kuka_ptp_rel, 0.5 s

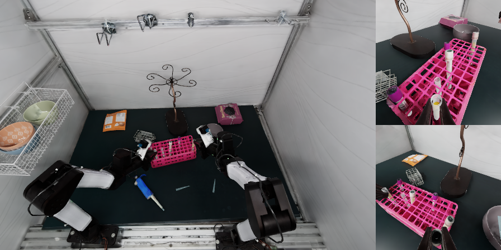R joints 14 86 42 19 -32 -9, 385 -117 157, 62 69 -37, 73 -68 -7, 14. L joints -25 93 27 45 13 4, 353 97 90, 72 -59 -35, -63 -78 2, 11. Camera -112 -110 876, 64 5 -77, 6 -100 -1

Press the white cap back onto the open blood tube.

R: PTP_REL {A1 12.02, A2 12.53, A3 13.49, A4 -1.43, A5 -6.13, A6 10.27}
R: GRIP(0.0)
L: PTP_REL {A1 0.25, A2 2.25, A3 -0.68, A4 3.40, A5 0.23, A6 0.12}
L: GRIP(0.0)
